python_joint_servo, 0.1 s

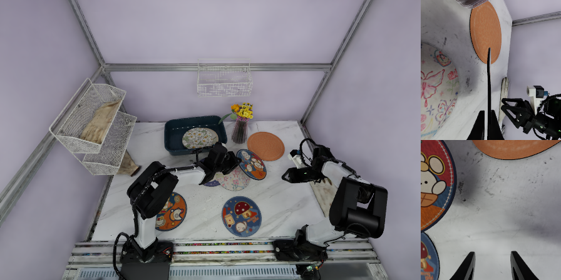R joints -20 87 50 -42 -30 -26, 294 -319 76, 31 40 -86, 22 -91 -35, 39. L joints -44 109 63 18 12 -72, 355 -88 131, 46 -76 -46, 9 -48 87, 3. Camera -131 58 877, 64 -1 -77, -2 -100 0
right.servo_j([-0.352, 1.522, 0.874, -0.733, -0.516, -0.462])
right.gripper.move(0.039)
left.servo_j([-0.765, 1.902, 1.093, 0.306, 0.218, -1.264])
left.gripper.move(0.003)

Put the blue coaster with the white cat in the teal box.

left.servo_j([-0.667, 1.861, 1.136, 0.216, 0.322, -1.207])
left.gripper.move(0.000)
